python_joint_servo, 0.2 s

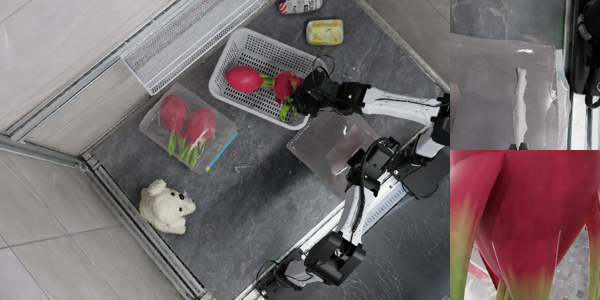R joints 28 104 76 -25 -8 98, 415 -66 134, 47 40 -79, -78 -23 -58, 18. L joints -73 107 75 -26 10 7, 105 -151 96, -2 -54 -84, -99 -9 9, 2. Camera 305 304 1351, 11 -9 -99, -65 -76 0
right.servo_j([0.484, 1.813, 1.333, -0.435, -0.133, 1.705])
right.gripper.move(0.018)
left.servo_j([-1.282, 1.873, 1.311, -0.461, 0.172, 0.122])
left.gripper.move(0.002)

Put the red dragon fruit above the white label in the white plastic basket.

right.servo_j([0.483, 1.843, 1.313, -0.412, -0.154, 1.721])
right.gripper.move(0.011)
left.servo_j([-1.291, 1.898, 1.337, -0.432, 0.139, 0.132])
left.gripper.move(0.000)
